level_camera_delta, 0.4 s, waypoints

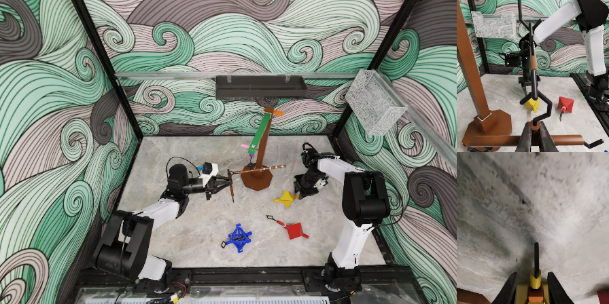R 326 846 473, -15 99 -5, 30 0 -95, 32. L 6 647 415, 99 1 14, 14 1 -99, 10. Camera 876, 0 76 65, 100 -1 0

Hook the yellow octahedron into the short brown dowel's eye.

R495506495499499500501 L500500500500500500490
